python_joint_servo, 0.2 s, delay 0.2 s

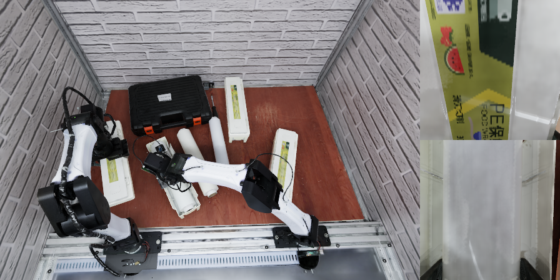R joints 68 135 115 -51 17 37, 241 175 54, 38 19 -91, 47 -88 1, 70. L joints 15 88 76 -74 0 -3, 269 377 143, 5 3 -100, 31 -95 -1, 88. Camera -98 44 878, 51 -3 -86, -4 -100 1
right.servo_j([1.195, 2.352, 2.014, -0.897, 0.292, 0.650])
right.gripper.move(0.070)
left.servo_j([0.269, 1.536, 1.326, -1.297, -0.006, -0.056])
left.gripper.move(0.088)

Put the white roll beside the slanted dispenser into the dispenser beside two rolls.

right.servo_j([1.198, 2.310, 2.164, -1.082, 0.286, 0.658])
left.servo_j([0.151, 1.495, 1.273, -1.287, -0.013, -0.200])
left.gripper.move(0.047)
